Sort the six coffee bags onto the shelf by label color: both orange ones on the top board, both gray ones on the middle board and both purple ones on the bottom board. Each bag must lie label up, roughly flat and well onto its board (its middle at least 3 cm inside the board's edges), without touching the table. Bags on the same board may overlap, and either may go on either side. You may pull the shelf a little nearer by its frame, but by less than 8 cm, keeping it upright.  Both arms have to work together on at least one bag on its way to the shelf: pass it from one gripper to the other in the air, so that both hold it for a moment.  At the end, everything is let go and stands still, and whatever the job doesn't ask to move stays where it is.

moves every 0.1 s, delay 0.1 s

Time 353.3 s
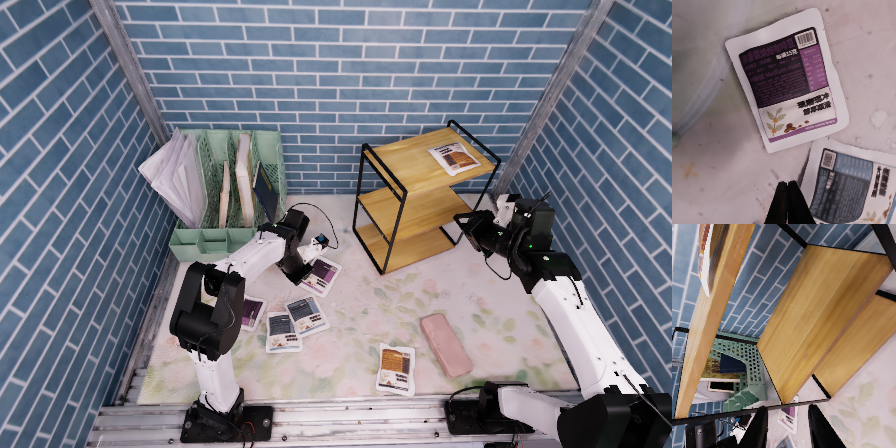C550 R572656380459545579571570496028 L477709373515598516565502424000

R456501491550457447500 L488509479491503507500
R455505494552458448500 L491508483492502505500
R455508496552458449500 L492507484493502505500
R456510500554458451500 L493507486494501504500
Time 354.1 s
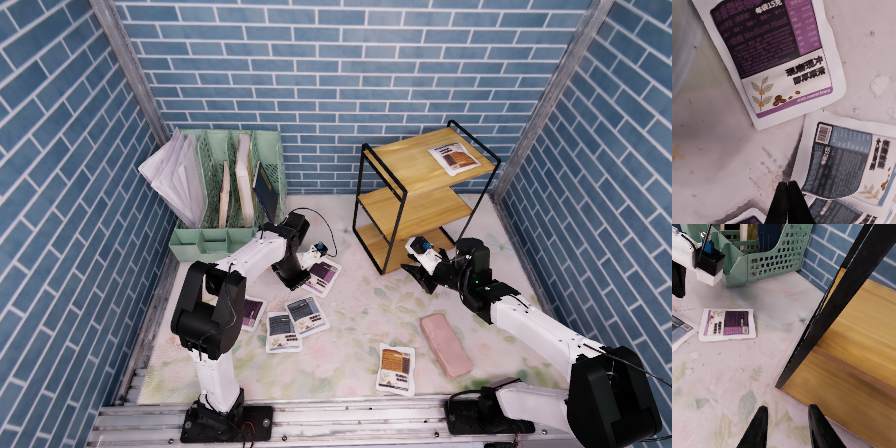C550 R544687372435549558548466581028 L474710369510599509563501422000

R453518509558456463500 L500503498
R453518510559455466500 L500503498
R453520510558454468500
R458512511553459474500
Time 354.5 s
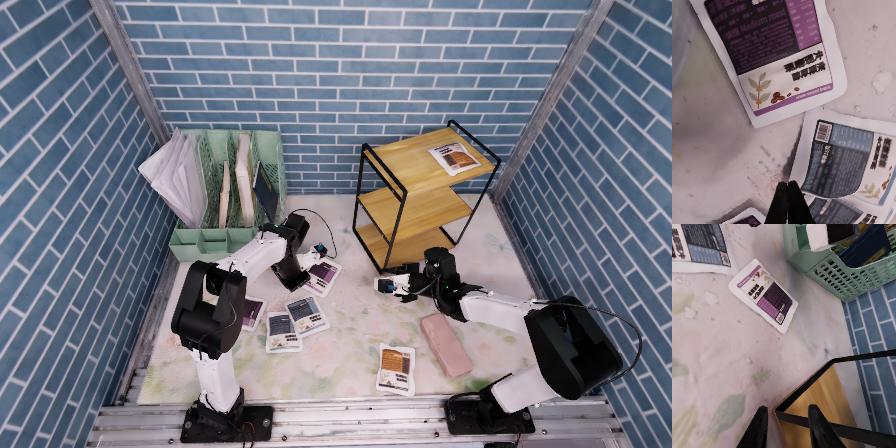C550 R531705370429554546488427568028 L474711368509599507563500422000

R462502514549464481500 L501499502
R472482518539475491500 L501499502
R481472518529485499500 L502499502
R488468516520492503500 L501499501
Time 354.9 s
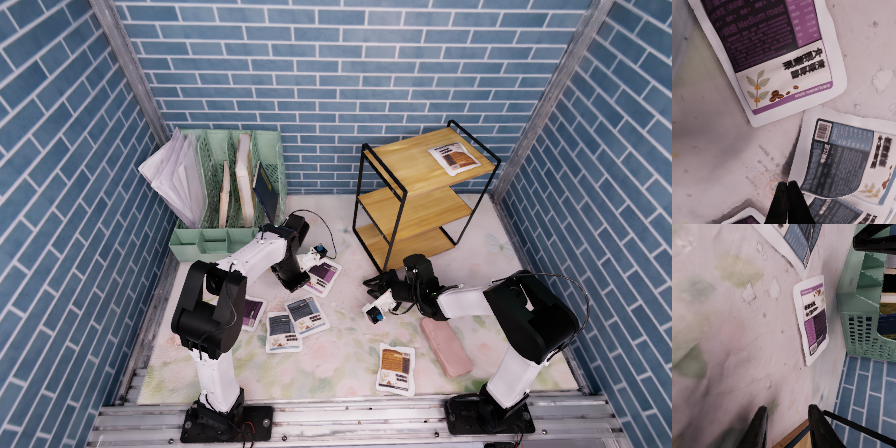C550 R524714370427556540457417536028 L474711368509599507563500422000

R490470514514495505500 L501499501
R491472513511497506500
R491472513510498506500
R493476512508499506500
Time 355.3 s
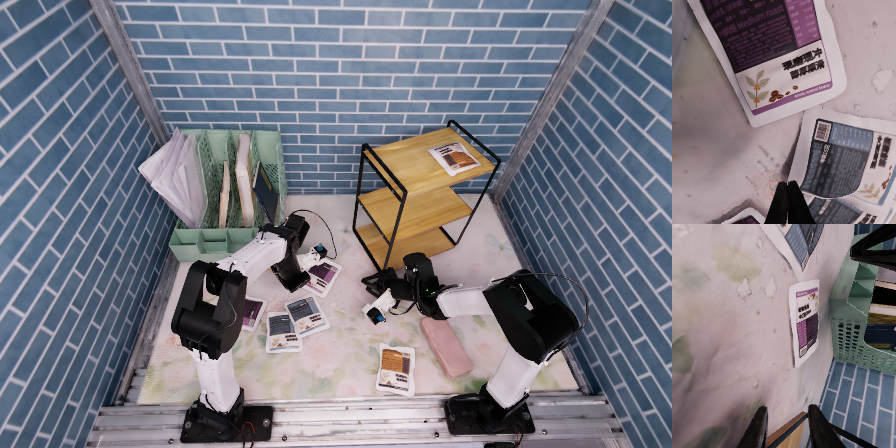C550 R523711372425552541456415528028 L474711368509599507563500422000

R496482508505499504500
R498489504503500503500
R499494501
R500496500
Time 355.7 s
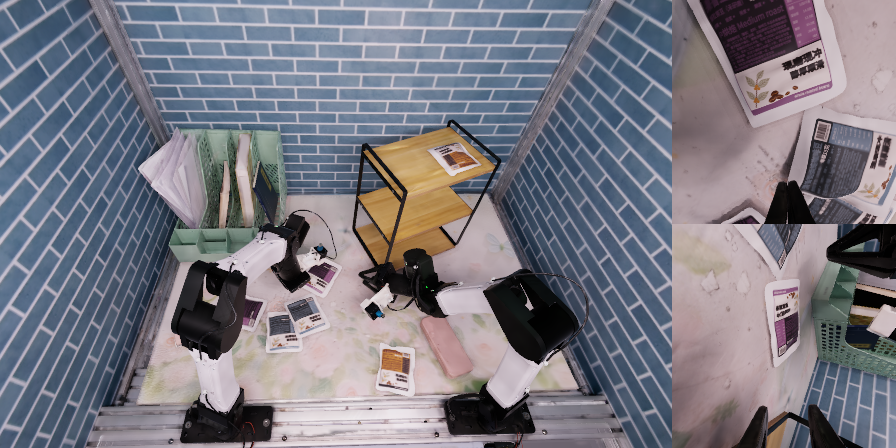C550 R521707374423547542459412523028 L474711368509599507562500422000

R501498500
hold
R502502499
R501503499
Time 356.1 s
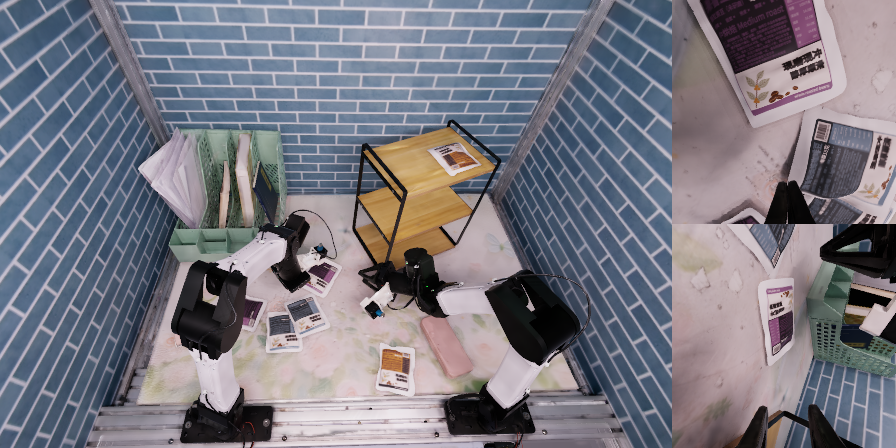C550 R521706374422546543460411523028 L474711368509599507563500422000

R501503499
R501503499
R501503499
R501503499
R501503499
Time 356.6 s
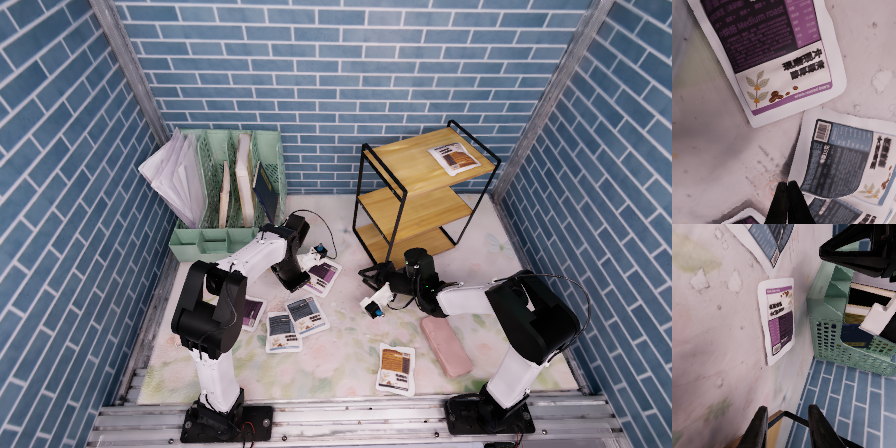C550 R521706374422546543460411523028 L474711368509599507563500422000

R501502499
R501502499 L502513502
R501503499 L503528504
R502502499 L503536503
R501502499 L501539502
L502530503
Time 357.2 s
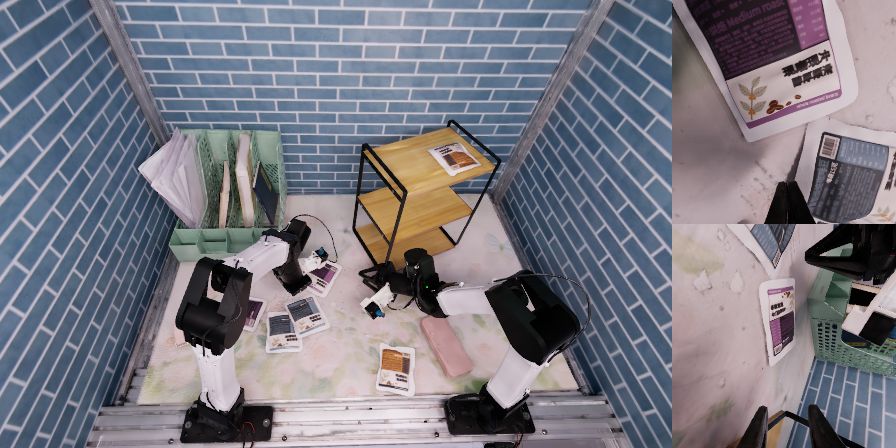C550 R521706373423547543460412524028 L474720368509599506563499422000

L503522506
L504516508
L504514508
L502511516
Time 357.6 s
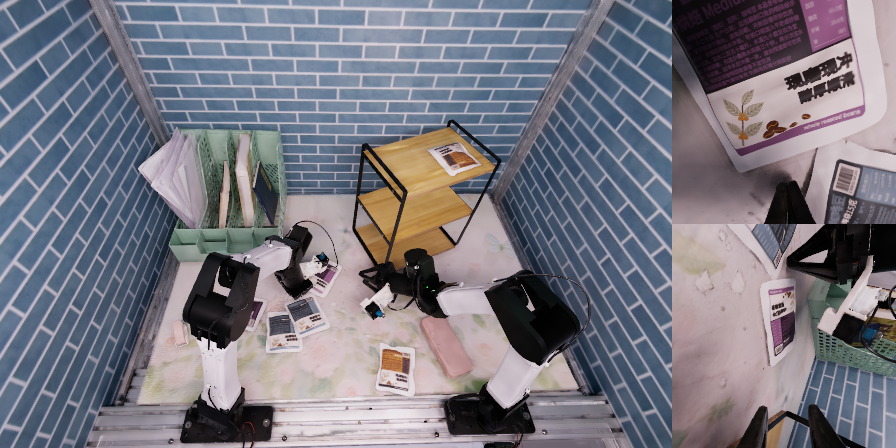C550 R521706373423547543460412524028 L475724370509599508563500422000

L500507526
L499507532
L497506530
L497506527
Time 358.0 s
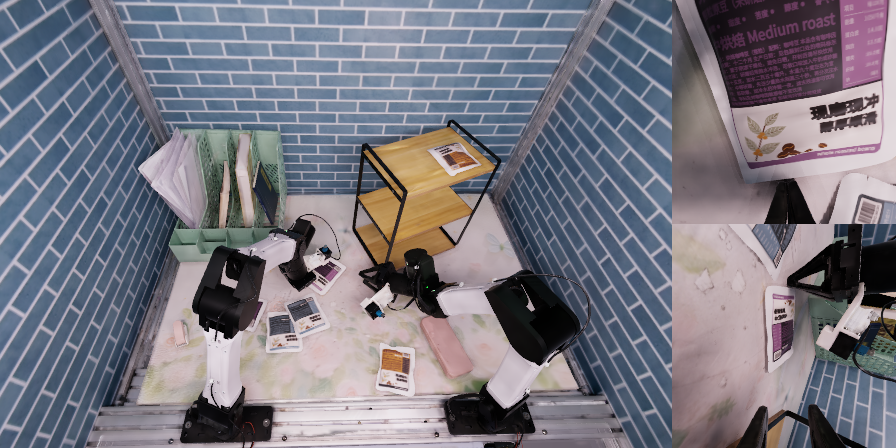C550 R521706373423547543460412524028 L477724379510599510563501422000

L498506525497502501500
L502506523497502501500
L504506521496502501500
L507506519496501501500
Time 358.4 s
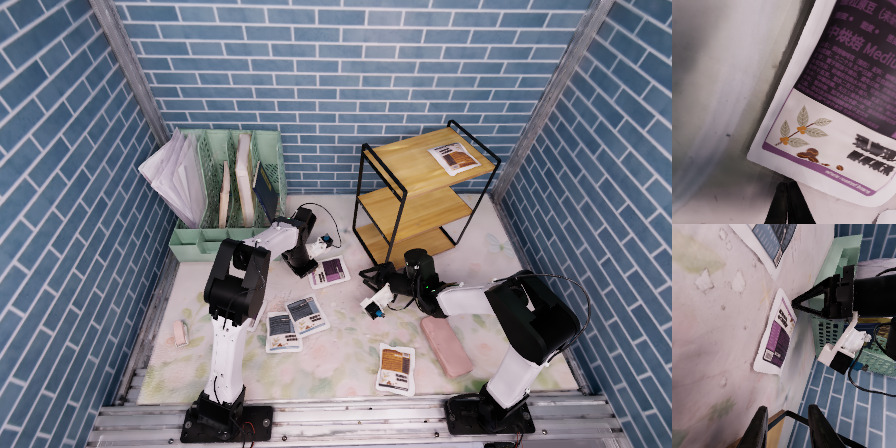C550 R521706373423547543460412524028 L479724389510599511563502422000

L509506518496501501500
L513505514496501501500
L516505512496501501500
L520505508496501501500
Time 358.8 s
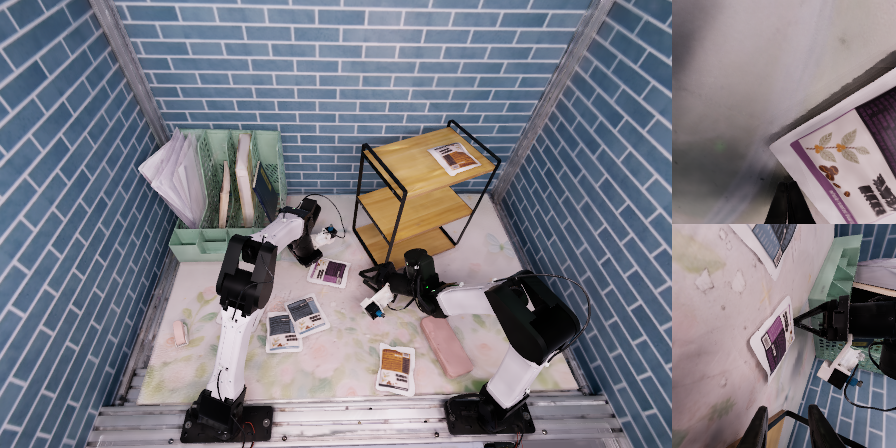C550 R521706373423547543460412524028 L483724398511599511562502422000

L524506506496500501500
L513493502496499501500
L501482499496499501500
L488475489497495498500
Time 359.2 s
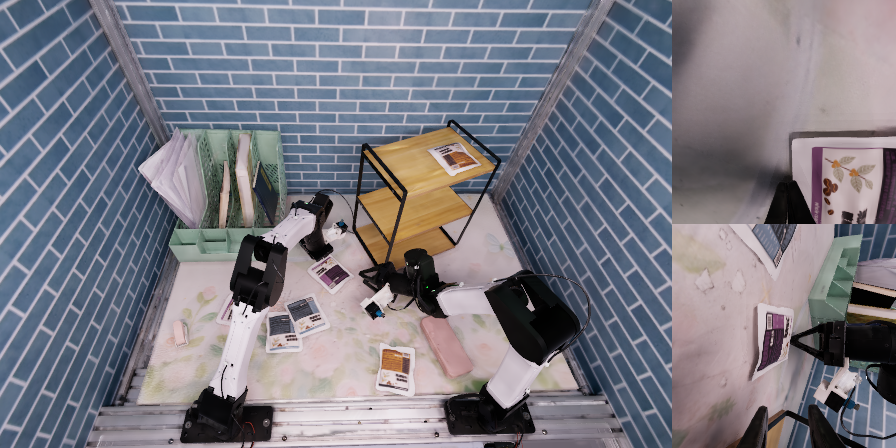C550 R521706373423547543460412524028 L490722401511599510561501421000

L482474482498491493500
L474474470499484485500
L471468469502479477500
L470467467502474469500
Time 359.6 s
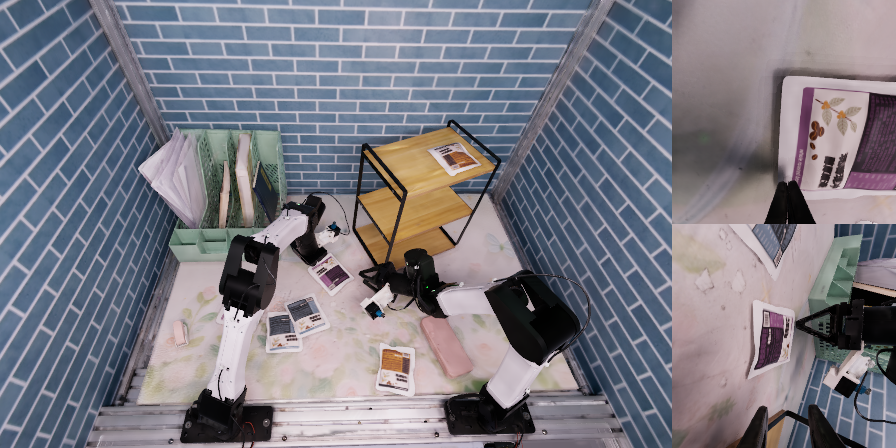C550 R521706373423547543460412524028 L482719389517598505570492429000

L472469467500472463500
L473475464492472460500
L475479461485474458500
L476480458477478459500
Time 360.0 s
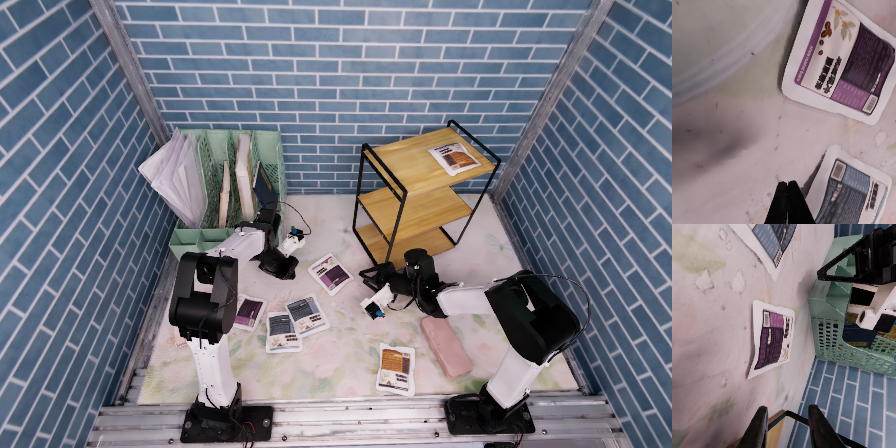C550 R521706373423547543460412524028 L468713375545589509582463457000

L477481452470481459500
L483481454470487465500
L489485455470492470500
L500490466478497479500
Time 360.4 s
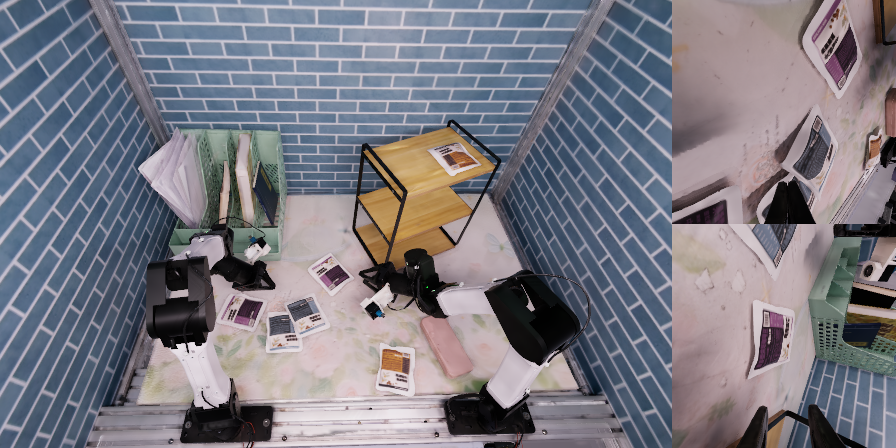C550 R521706373423547543460412524028 L457710364570572500571431489000

L507488479487500486500
L508486490495501491500
L506488495498500493500
L505491496499500494500
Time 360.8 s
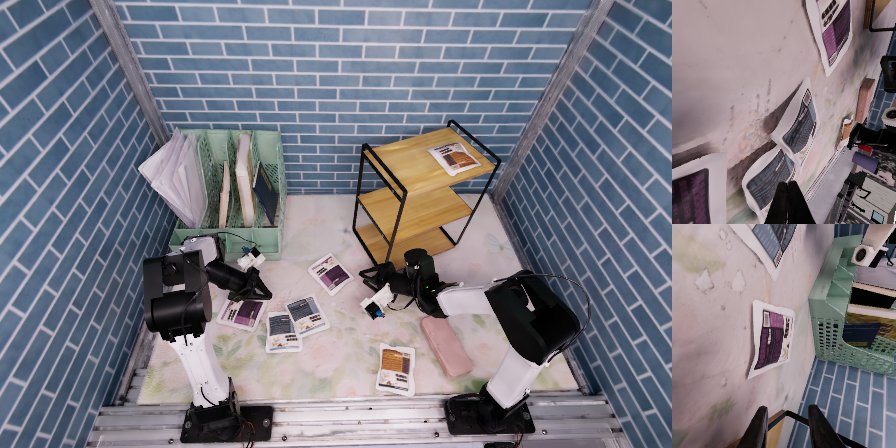C550 R521706373423547543460412524028 L458709359575565494565424496000

L504492497499500495500
L503494498499500496500
L502496499
L501498500
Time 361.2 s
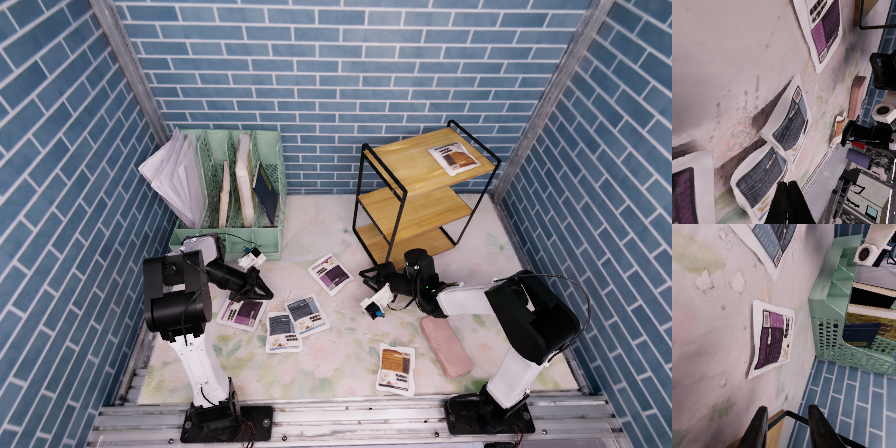C550 R521706373423547543460412524028 L459707359578562493562422496000

hold
hold
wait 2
R492501497500508500500
R484501494500516500500
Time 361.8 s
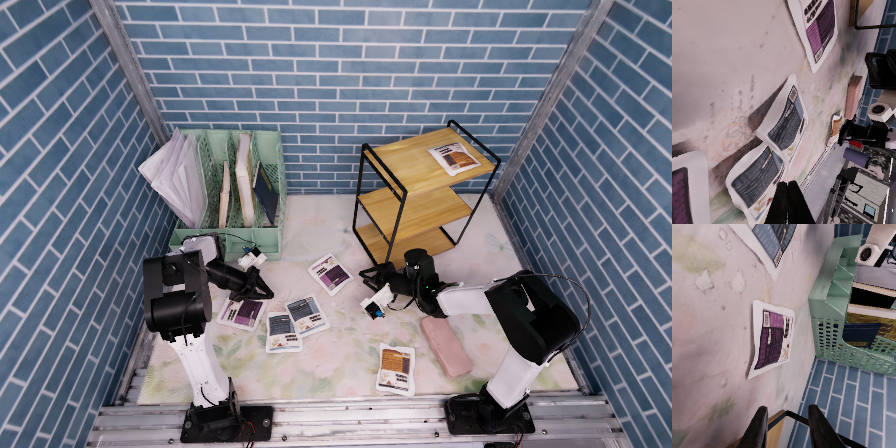C550 R521707374424547544460412525028 L459707358579561493561421496000

R485512497500515500500
R491520505502512501500
R500525515502510502500
R501531514501507501500
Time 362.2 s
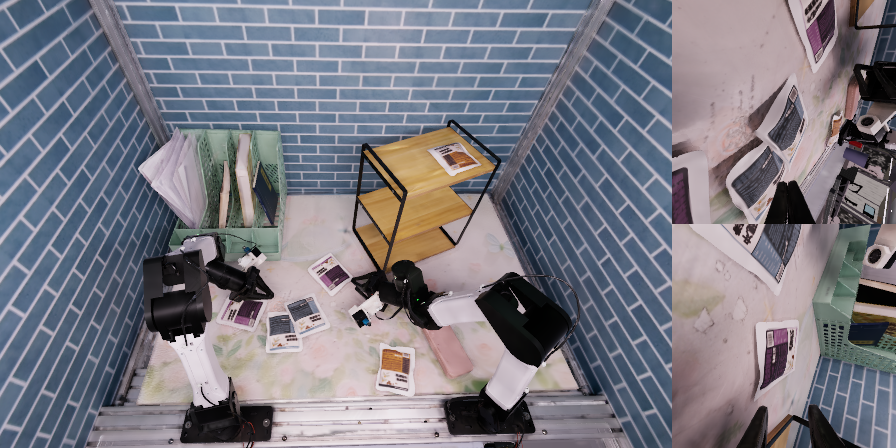C550 R516712371429549551461413529028 L459707358579561493561421496000

R497524511502504502500
R494515510503502502500
R493511510503501502500
R492508510503501502500
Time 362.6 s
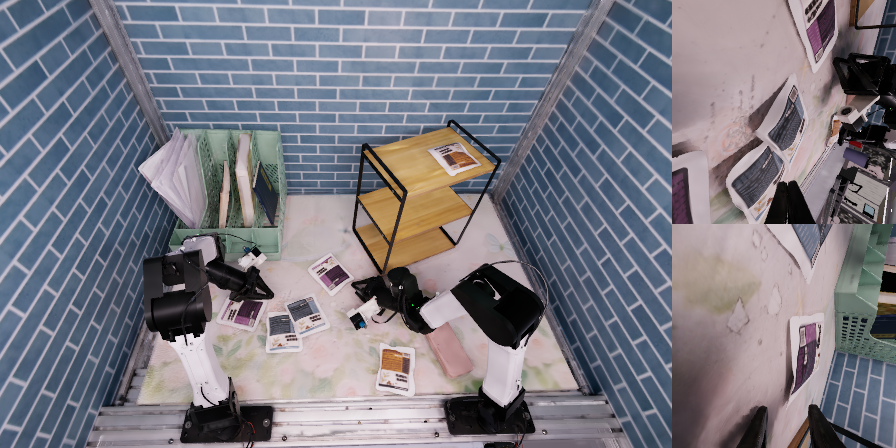C550 R516720372431550552461413531028 L459707358579561493561421496000

R489505513503501502500
R486505515503501502500
R481505517
R477504519
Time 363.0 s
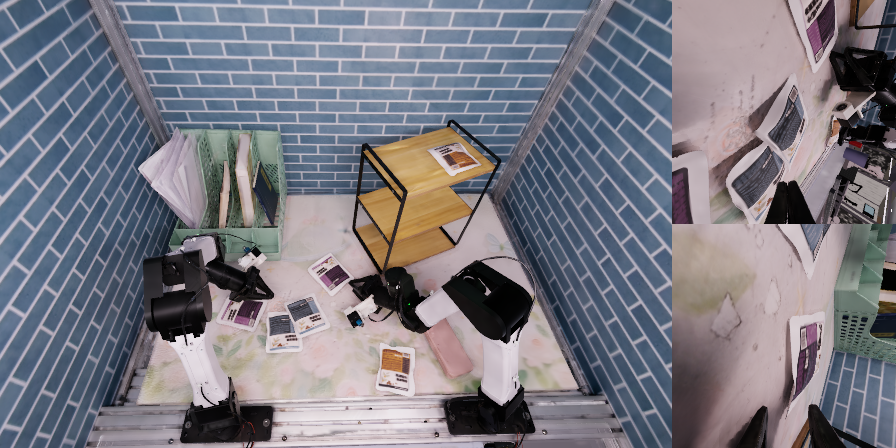C550 R513721375430547554463412529028 L459707358579561493561421496000

R475502520
R475500519
R484504512
R492509506497501498500
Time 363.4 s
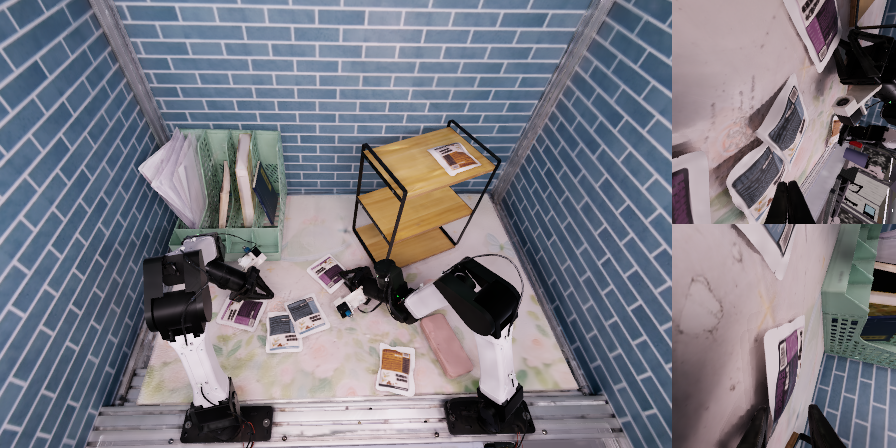C550 R506717382429544555465410526028 L459707359579562493561421496000

R498514501496501498500
R498513501497501498500
R497510502
R497509502
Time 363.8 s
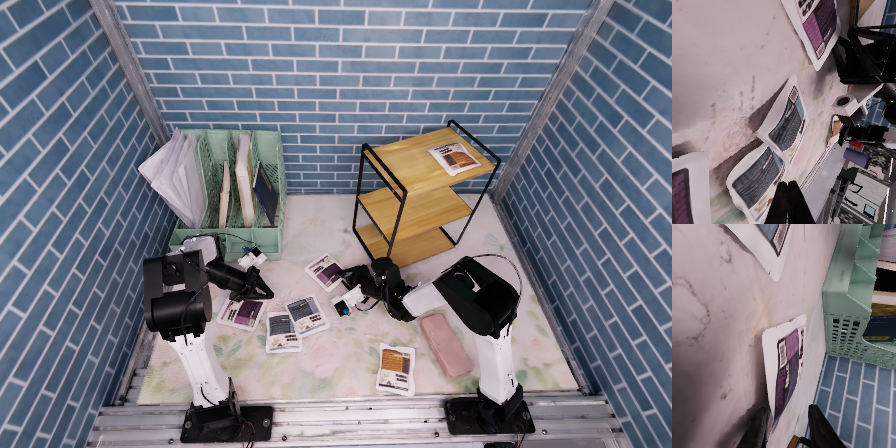C550 R506719381430546555464411529028 L459707359579562493561421496000

R497507501
R498503500
hold
hold
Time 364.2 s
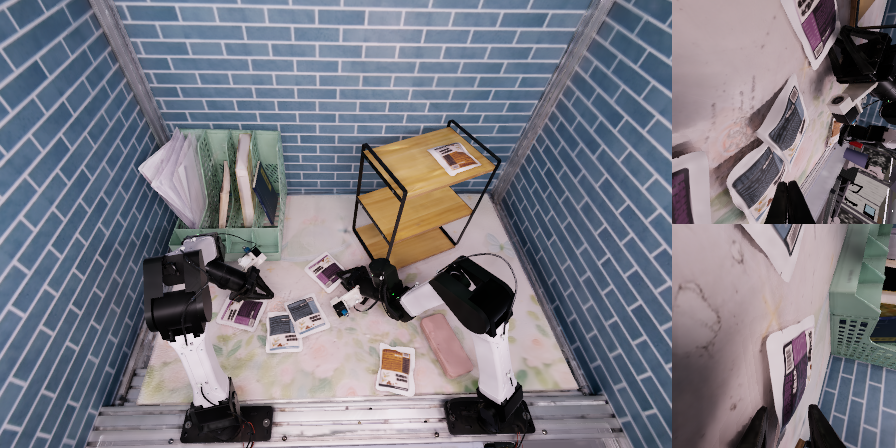C550 R505721382431547554463412530028 L459707359578562493562421496000

hold
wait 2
R496497504500499500471
R491494507500499500471
R490486508500499500488
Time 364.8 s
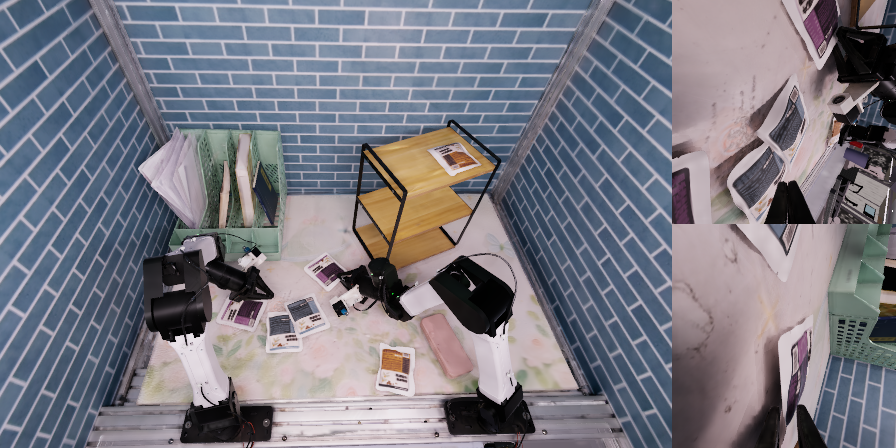C550 R504719383430546555464411529006 L459707359578562493562421496000

R493483504499499499494
R505470492499502500495
R514452484501504501495
R530440468502509502495
